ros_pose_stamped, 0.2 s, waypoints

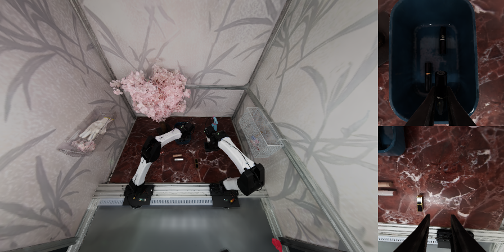R 245 -207 167, 20 1 -98, 8 -100 0, 40. L 422 -9 76, 48 3 -88, 2 -100 -2, 19. Camera -131 -36 899, 64 -2 -77, -1 -100 2
right_pose: {position: {x: 0.2455, y: -0.2074, z: 0.1666}, orientation: {x: -0.994, y: -0.041, z: -0.101, w: 0.003}}
right_gripper: {position: 0.0400}
left_pose: {position: {x: 0.4220, y: -0.0090, z: 0.0759}, orientation: {x: -0.968, y: -0.009, z: -0.249, w: 0.014}}
left_gripper: {position: 0.0192}

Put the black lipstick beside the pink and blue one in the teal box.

right_pose: {position: {x: 0.2444, y: -0.1913, z: 0.1466}, orientation: {x: -0.994, y: -0.016, z: -0.105, w: -0.009}}
right_gripper: {position: 0.0402}
left_pose: {position: {x: 0.4366, y: -0.0149, z: 0.0595}, orientation: {x: -0.962, y: -0.016, z: -0.273, w: 0.004}}
left_gripper: {position: 0.0120}
